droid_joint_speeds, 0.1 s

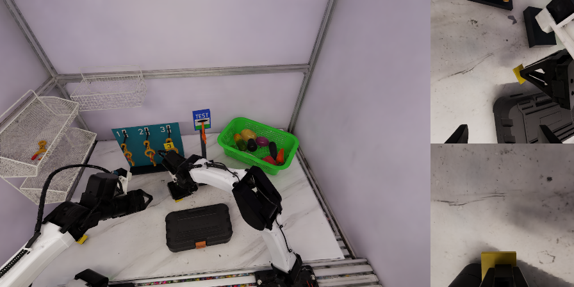R joints 46 119 96 -48 -6 23, 311 57 81, 14 31 -94, 44 -87 -22, 14. L joints -24 54 47 -42 8 -33, 242 169 179, 53 -40 -75, -4 -89 45, 59. Camera -126 -65 822, 69 -5 -72, -8 -100 -1

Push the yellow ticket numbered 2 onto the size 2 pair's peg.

[-0.16, -0.12, 0.17, -0.24, -0.59, 0.10, 1.00, -0.03, -0.36, -0.32, 0.46, 0.09, 0.07, 0.35]
